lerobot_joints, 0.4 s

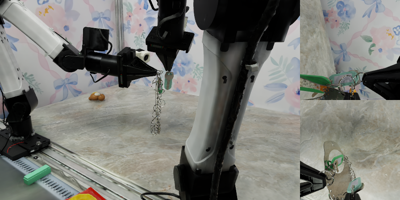R joints 48 76 80 -65 5 29, 224 -86 248, 40 29 -87, 32 -93 -16, 2. L joints -47 76 32 38 26 -72, 225 -29 224, 31 -94 -10, -20 -17 96, 2. Camera -304 -423 361, 76 57 -31, 60 -80 -1
{"right_j1.pos": 47.8, "right_j2.pos": 75.6, "right_j3.pos": 80.5, "right_j4.pos": -65.3, "right_j5.pos": 5.4, "right_j6.pos": 29.1, "right_grip.pos": 2, "left_j1.pos": -47.1, "left_j2.pos": 75.9, "left_j3.pos": 31.8, "left_j4.pos": 37.5, "left_j5.pos": 25.6, "left_j6.pos": -72.0, "left_grip.pos": 2}

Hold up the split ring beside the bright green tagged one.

{"right_j1.pos": 48.1, "right_j2.pos": 79.5, "right_j3.pos": 81.4, "right_j4.pos": -62.1, "right_j5.pos": 5.5, "right_j6.pos": 29.5, "right_grip.pos": 0, "left_j1.pos": -47.1, "left_j2.pos": 75.9, "left_j3.pos": 31.8, "left_j4.pos": 37.5, "left_j5.pos": 25.6, "left_j6.pos": -71.4, "left_grip.pos": 0}
